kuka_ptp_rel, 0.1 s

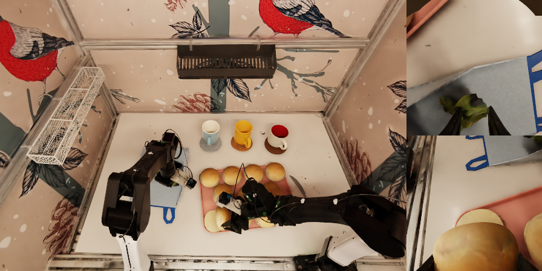R joints 49 90 32 13 -26 -10, 182 18 62, 8 77 -64, 94 -26 -20, 70. L joints -15 112 80 -56 1 108, 351 207 57, 1 -1 -100, -83 55 -1, 31. Camera -74 108 897, 61 -5 -79, -10 -99 -1

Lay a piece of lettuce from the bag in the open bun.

R: GRIP(67.9)
L: PTP_REL {A1 0.28, A2 -1.86, A3 -0.51, A4 -0.83, A5 1.84, A6 -0.64}
L: GRIP(29.8)
